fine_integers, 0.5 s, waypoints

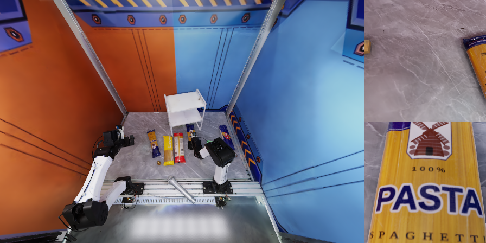R 371 -163 13, 78 12 -61, 15 -99 0, 71. L 284 343 211, 72 10 -69, 14 -99 1, 96. Camera -127 -67 890, 65 0 -76, -1 -100 -1
37112,-16278,1312,-27518,-2030,-13544,7104,28411,34306,21112,-28333,-1997,-12220,9638

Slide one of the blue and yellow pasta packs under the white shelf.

38113,-16000,4535,-26919,-1711,-14412,3068,28455,34339,21044,-28330,-1984,-12175,9638
